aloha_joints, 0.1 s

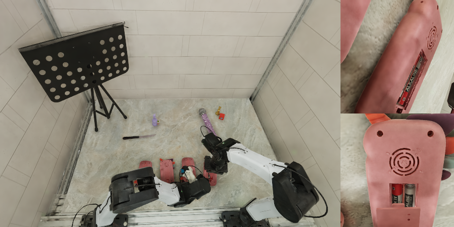R joints 30 85 51 -55 -1 40, 207 -184 70, 1 1 -100, -17 -99 -1, 24. L joints -76 118 55 25 -21 -105, 169 -159 39, 51 -64 -58, 37 -44 82, 0. Camera -106 53 902, 63 -4 -78, -3 -100 3
[-1.332, 2.051, 0.960, 0.433, -0.369, -1.840, 0.00, 0.516, 1.476, 0.888, -0.954, -0.016, 0.698, 0.27]

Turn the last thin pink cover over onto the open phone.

[-1.333, 2.081, 0.930, 0.479, -0.388, -1.839, 0.00, 0.521, 1.492, 0.865, -0.947, -0.011, 0.711, 0.00]
